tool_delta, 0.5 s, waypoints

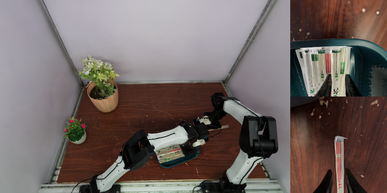R 359 845 434, -17 99 -4, -18 1 98, 19. L 218 850 300, 16 99 3, 27 -1 -96, 21. Camera 896, -1 78 62, 100 1 0

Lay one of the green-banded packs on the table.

R500500500500500500499 L497500515500500500499
